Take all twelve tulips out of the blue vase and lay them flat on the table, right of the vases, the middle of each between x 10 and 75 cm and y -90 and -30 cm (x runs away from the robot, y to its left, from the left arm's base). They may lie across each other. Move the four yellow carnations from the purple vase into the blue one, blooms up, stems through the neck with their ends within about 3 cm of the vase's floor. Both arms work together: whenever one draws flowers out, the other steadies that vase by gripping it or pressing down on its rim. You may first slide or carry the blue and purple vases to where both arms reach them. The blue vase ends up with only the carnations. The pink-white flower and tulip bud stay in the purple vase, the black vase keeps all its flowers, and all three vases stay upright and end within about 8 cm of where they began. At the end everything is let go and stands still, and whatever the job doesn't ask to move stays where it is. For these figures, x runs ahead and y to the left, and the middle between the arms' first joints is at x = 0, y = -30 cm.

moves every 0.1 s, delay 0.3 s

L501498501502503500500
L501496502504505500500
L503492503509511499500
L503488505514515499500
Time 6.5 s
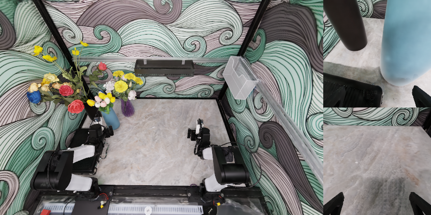C549 R562706377501546589600499499095 L401702377477549584597503524094

L505483508517518499500
L509478511520522499500
L512473512522524499500
L513470511524525500500
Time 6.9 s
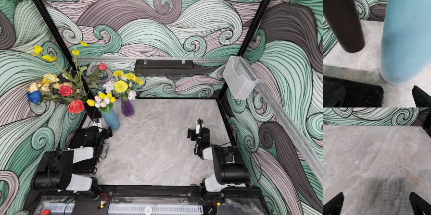C549 R562706377501546589600499499095 L400702376484544588598500517094

L515469510525526500500
L515468509525526500500
L515468507524525501500
L515467505524523501500
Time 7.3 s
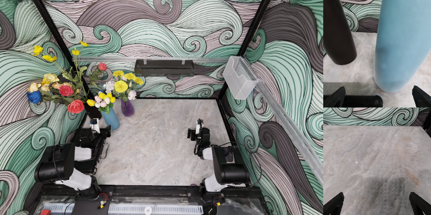C549 R562706377501546589600499499095 L400699379502530595600495499094

L513467505521519502500
L510469505518515502500
L507474503513510502500
L505482501509506501500
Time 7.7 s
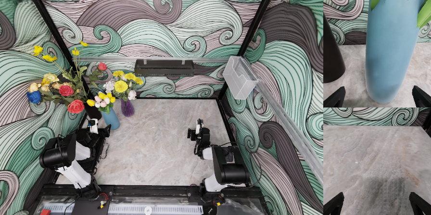C549 R562706377501546589600499499095 L403696381522514597598494479094

L503489500505504501500
L501493501504503500500
L500495501503502500500
L499496501
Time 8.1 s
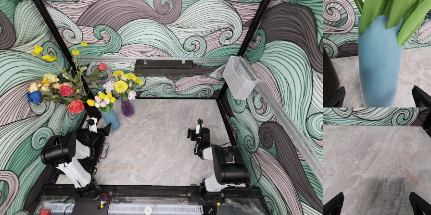C549 R562706377501546589600499499095 L405691382530504595595498470094

L499496501
L499497501
hold
hold
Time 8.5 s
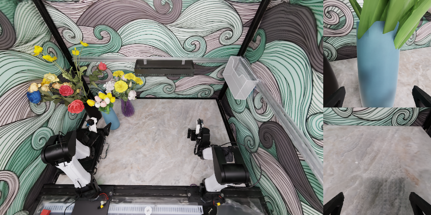C549 R562706377501546589600499499095 L405690382532501595595499468094

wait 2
L502501510
L505501519
L508502528
L512505531
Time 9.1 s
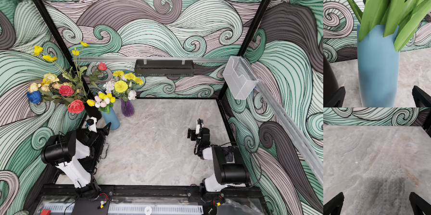C549 R562706377501546589600499499095 L405689382533500595595499467094

L511507530496499499500
L509509528496498499500
L505509518496498499500
L503510509496498499500
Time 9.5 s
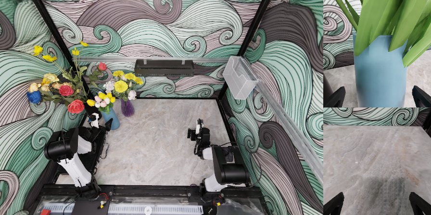C549 R562706377501546589600499499095 L407687390534498594594501466094

L501510502496498499500
L501509502496498499500
L501509502496498499500
L501509502496498499500
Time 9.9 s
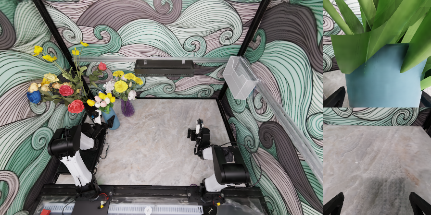C549 R562706377501546589600499499095 L409687396534498594594501466094

L501507501497498500476
L500505501498499500476
L497504500498498500486
L498504500498499500486
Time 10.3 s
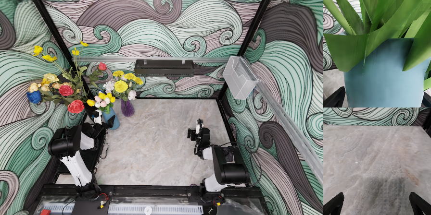C549 R562706377501546589600499499095 L409688396534500594594499466089

L498504500498499500486
L498495500
L498485500
L502478498498502500490
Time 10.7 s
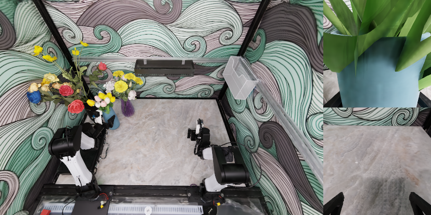C549 R562706377501546589600499499095 L410688396534500594594499466085

L506471495500504500490
L514471490503510500490
L520471486506515500490
L532472478508520500490
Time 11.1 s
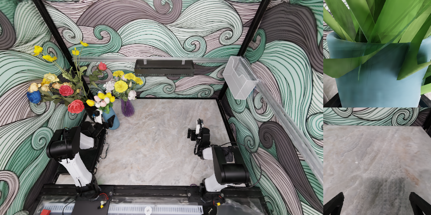C549 R562706377501546589600499499095 L409688396533505594595498467085

L543471470509524499490
L550471463509526499490
R496497498501498500500 L556471461509529498490
R493494497501497501500 L560471461509530498490
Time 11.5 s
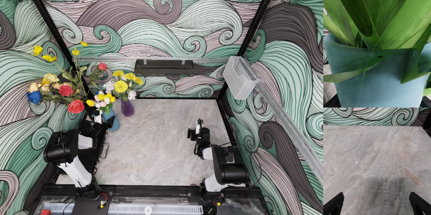C549 R562706377501546589600499499095 L411688394537509593593496464085

R490491495502496501500 L560471461510530497490
R481482493504492502500 L560472462510530497490
R473476490506489503500 L560472464510530497490
R471475489506487503500 L556472466509528497490
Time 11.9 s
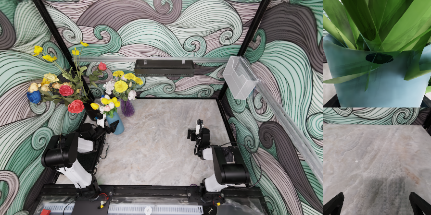C549 R562706376501546589600499500095 L422688385552510585586496449085

R468474487506486503500 L555472468509528497490
R466475485506484504500 L554473470509528496490
R464475483505484504500 L553473473509527496490
R463474483505483504500 L553473476509528496490
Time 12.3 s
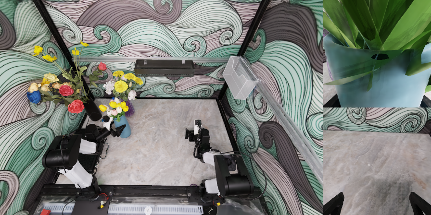C549 R555699374491541591600501509095 L436688379568509573574495433085

R462474483505483503500 L553474480509528496490
R464476483505484503500 L550475483509527496490
R464475482505484503500 L548475483509526496490
R464474482505483504500 L547476482509526496490
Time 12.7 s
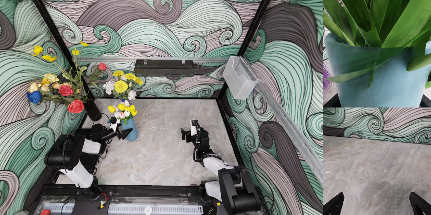C549 R545690369476533591597504525095 L450688373581508559559493420085

R465473483506484504500 L545477483509525495490
R464470484506484504500 L539477483509522495490
R463467484507483504500 L531481484507519496487
R464463485508484504500 L521507485496513500493
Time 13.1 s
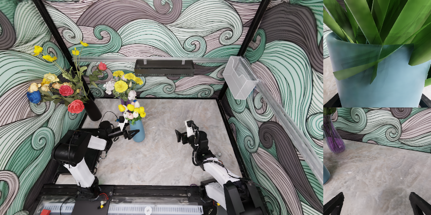C549 R534683364460527588591505540095 L464687372590507542543494410084

R464459486509484505500 L516517485492511501494
R463459485509484505500 L513517485492510502494
R465460485509484505500 L509518485491509502494
R465459485509484505500 L507522486491508502504
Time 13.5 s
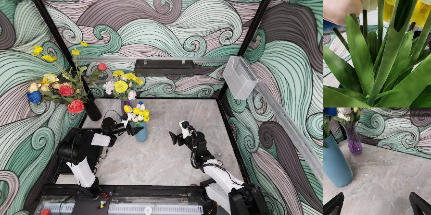C549 R523677359446522581584505555095 L472677371595497531531505405076

R467459485509485505500 L507524486491508502500
R469460486509486505500 L507527486491508502500
R476466489508489505500 L507527486491508502500
R480471491507491504500 L507530486491508503500
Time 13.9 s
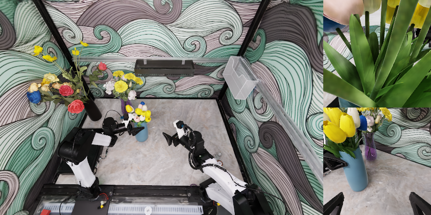C549 R512669355433515572574504568095 L473677371595496530530506405076

R483473493506492504500 L507532486491507503500
R484472494507492504500 L506534486491507504500
R486473495507493504500 L506535486490507504500
R488475495506494504500 L506536486490507505500
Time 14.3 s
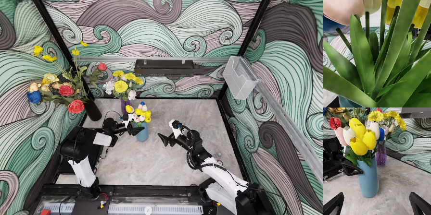C549 R505663351425511565566503575095 L473677371596494529529506405076

R490477496506496504500 L506537486490506505500
R491476497506496504500 L506540486490506505500
R491476497506496504500 L506542486490506506500
R490476497506496504500 L506545486490506506500
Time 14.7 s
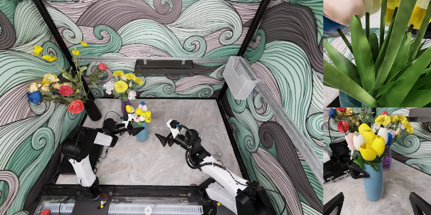C549 R502661350421509561562503579095 L473677371596493528529507404076

R490476497506496504500 L506547486489506507500
R493478498506496503500 L506547486489506507500
R495479499505497503500 L506547486489506507500
R496480499505498503500 L506547487489506508500
